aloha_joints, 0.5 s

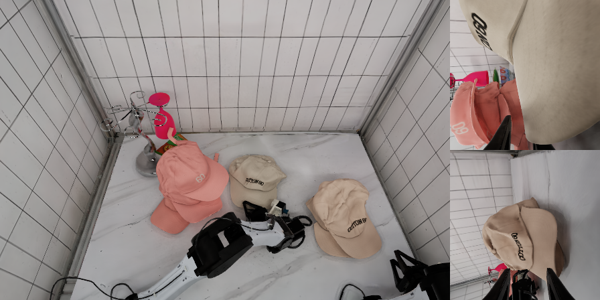R joints -93 93 34 -63 -68 -33, 150 -447 94, 94 16 -31, -31 -3 -95, 39. L joints -62 146 102 -51 -76 -6, 357 -18 35, 85 46 -25, -21 -14 -97, 20. Camera -96 61 903, 64 0 -77, -1 -100 0
[-1.087, 2.549, 1.787, -0.882, -1.333, -0.107, 0.21, -1.620, 1.627, 0.593, -1.098, -1.188, -0.583, 0.42]

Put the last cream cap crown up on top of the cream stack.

[-1.091, 2.544, 1.850, -1.032, -1.428, -0.250, 0.00, -1.620, 1.627, 0.593, -1.098, -1.187, -0.583, 0.43]
